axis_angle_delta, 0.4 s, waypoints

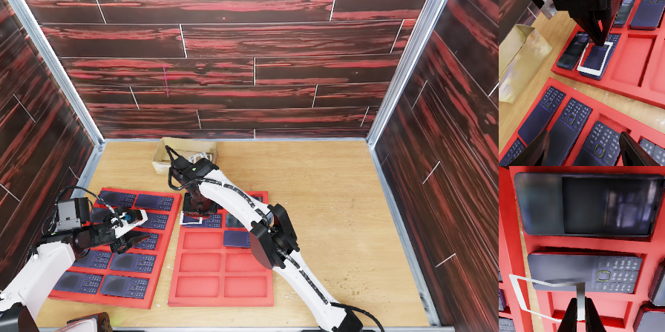R 343 83 77, 5 14 -99, 1 -99 -13, 6. L 283 245 126, 52 -59 -61, -85 -40 -34, 65. Camera -109 -79 879, 63 1 -77, 0 -100 -1

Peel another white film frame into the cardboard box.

right position: 3.7 0.5 11.7; rotation: 0.55 -0.78 0.30 25.0; gripper: 0.0
left position: -0.1 0.0 0.0; rotation: 0.22 -0.89 0.40 0.4; gripper: 6.4
